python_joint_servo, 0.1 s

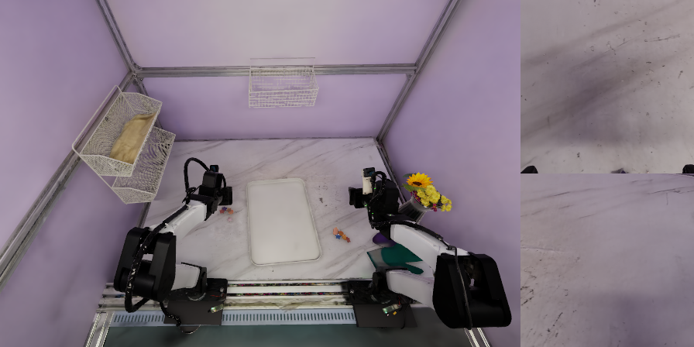R joints 1 66 24 12 3 -7, 343 -295 124, 86 -1 -51, 6 -99 13, 74. L joints -11 75 37 -13 -10 -10, 333 263 97, 65 4 -76, 5 -100 -2, 73. Camera -154 78 861, 61 2 -79, 2 -100 -1
right.servo_j([0.023, 1.147, 0.413, 0.205, 0.048, -0.121])
right.gripper.move(0.074)
left.servo_j([-0.194, 1.308, 0.653, -0.233, -0.178, -0.182])
left.gripper.move(0.073)

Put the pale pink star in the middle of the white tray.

right.servo_j([0.031, 1.038, 0.496, -0.238, -0.016, -0.250])
right.gripper.move(0.068)
left.servo_j([-0.276, 1.341, 0.793, -0.606, -0.178, -0.331])
left.gripper.move(0.067)
